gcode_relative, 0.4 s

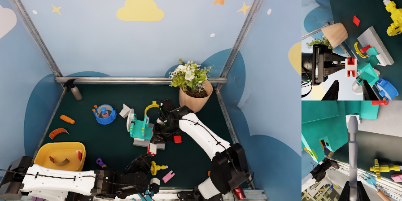R 225 -79 166, -13 56 -82, -17 -83 -54, 13. L 133 -49 196, 76 -47 -45, -13 57 -81, 38. Camera -117 -63 898, 63 0 -77, 0 -100 0

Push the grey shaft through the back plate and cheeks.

T1 G91 G1 X0.0 Y0.0 Z0.0 A0.0 B0.0 C0.0 S0.0
T2 G91 G1 X12.6 Y-5.8 Z-7.1 A-0.7 B-1.0 C-0.1 S39.5
